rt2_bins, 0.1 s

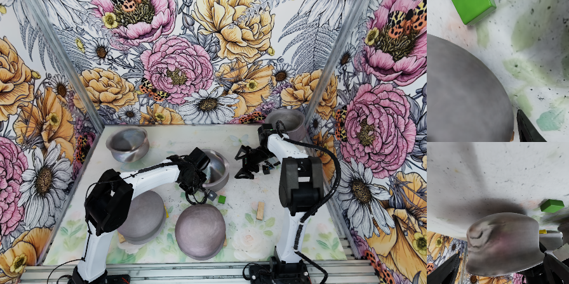R 391 -205 110, 9 63 -77, -99 14 0, 93. L 347 -32 42, 22 -21 -95, -68 66 -31, 41. Camera -121 -67 862, 66 -4 -75, -6 -100 0

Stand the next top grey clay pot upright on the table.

0 128 128 128 128 128 128 0 128 128 128 128 128 128 149
